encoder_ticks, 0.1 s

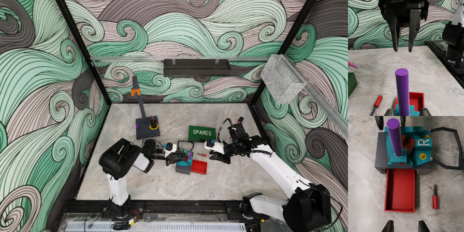R joints 16 72 53 -52 -35 -57, 222 -139 151, 12 63 -77, 98 -19 0, 25. L joints -28 108 28 77 66 5, 228 4 131, -9 -100 -2, -100 9 -3, 29. Camera -123 49 879, 64 1 -77, 0 -100 0
2233,2865,2652,1459,1646,1403,25,1731,3281,2364,2926,2801,2100,29

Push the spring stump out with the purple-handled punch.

2233,2865,2652,1459,1646,1403,26,1704,3289,2386,2906,2763,2089,30
